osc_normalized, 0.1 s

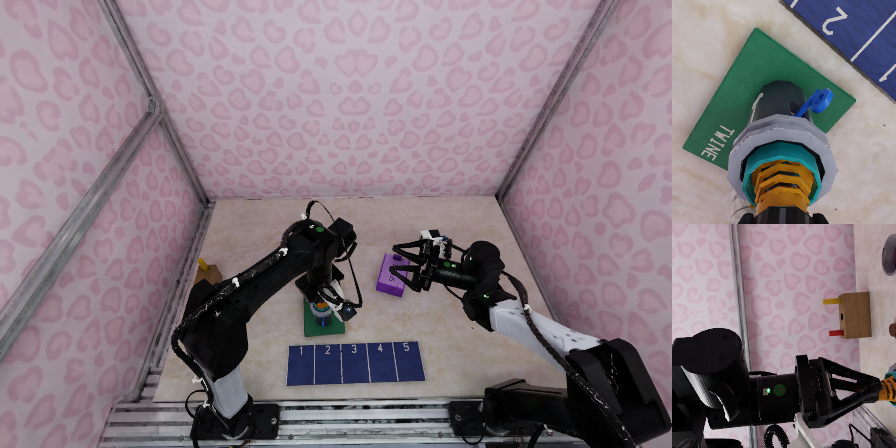R 293 -82 258, 34 94 -4, -7 -2 -100, 80. L 255 104 152, 1 3 -100, -64 77 2, 28. Camera -115 61 884, 64 0 -77, -1 -100 -1

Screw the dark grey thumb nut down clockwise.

[0.000, 0.000, 0.000, 0.000, 0.000, 0.000, -0.74, 0.000, 0.000, 0.000, -0.002, 0.000, -0.004, 0.51]
